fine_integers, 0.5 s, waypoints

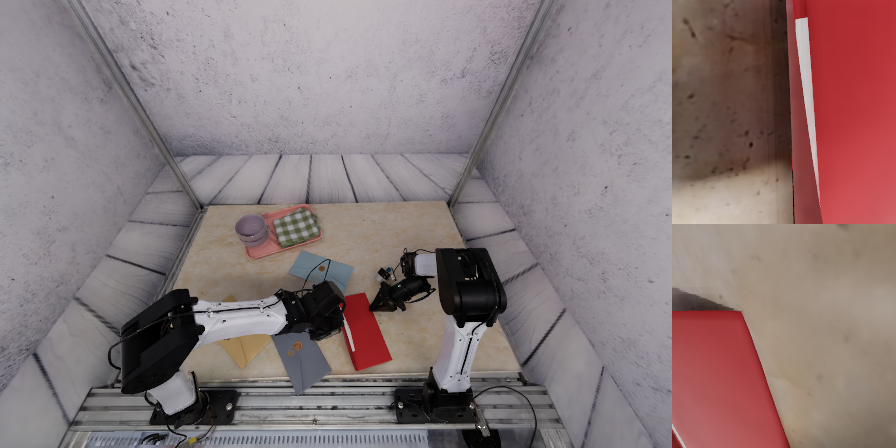R 263 -177 13, -18 73 -66, -8 -68 -73, 0. L 189 -63 50, 12 -47 -87, 22 -85 48, 0. Camera -61 -59 802, 66 0 -75, 0 -100 -1
26268,-17656,1302,-23017,39,2531,0,18941,-6263,4967,26168,3340,790,0

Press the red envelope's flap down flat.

25786,-17903,511,-23344,-23,2858,0,19810,-8263,4329,26841,3899,708,0
